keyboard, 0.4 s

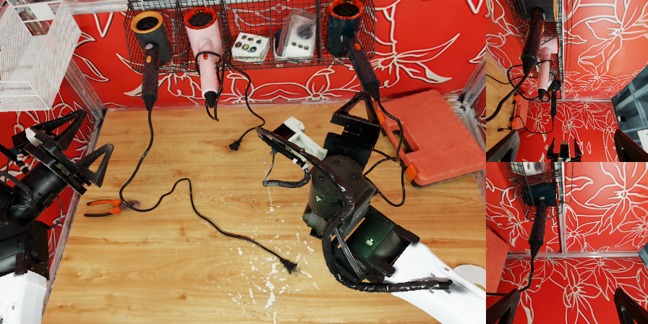R 137 455 350, 40 -1 92, 2 -100 -2, 93. L -302 450 348, 56 0 83, -1 -100 0, 94. Camera 860, -9 85 52, 99 10 0

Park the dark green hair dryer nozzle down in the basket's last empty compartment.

R> r2 s2
